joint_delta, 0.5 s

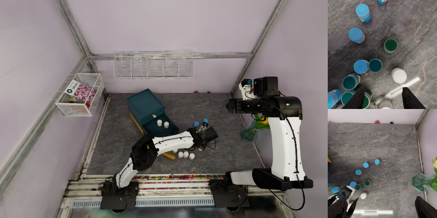R joints 2 78 115 -87 2 0, 287 -301 390, 64 0 -77, 0 -100 0, 89. L joints -69 123 105 -47 -20 -34, 238 -157 115, 44 -26 -86, -51 -86 0, 53. Camera -126 70 891, 62 -2 -78, -2 -100 1

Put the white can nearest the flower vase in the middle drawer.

L466580546538468472501
